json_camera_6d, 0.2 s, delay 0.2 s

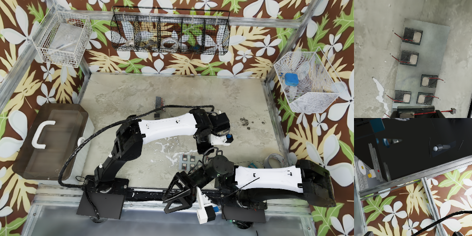R -28 251 566, -78 42 -47, -3 -76 -65, 65. L 127 143 855, 19 57 80, 7 80 -59, 28. Camera 926, 2 -52 -85
{"right": {"position": [-0.028, 0.251, 0.566], "rotation": [0.629, 0.492, -0.602, -0.025, -0.761, -0.648], "gripper": 0.065}, "left": {"position": [0.127, 0.143, 0.855], "rotation": [0.979, -0.169, -0.110, 0.071, 0.801, -0.595], "gripper": 0.028}}

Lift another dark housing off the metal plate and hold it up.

{"right": {"position": [-0.006, 0.151, 0.657], "rotation": [0.271, 0.654, -0.707, 0.105, -0.750, -0.653], "gripper": 0.065}, "left": {"position": [0.058, 0.045, 0.739], "rotation": [0.713, -0.594, -0.372, 0.145, 0.644, -0.751], "gripper": 0.015}}
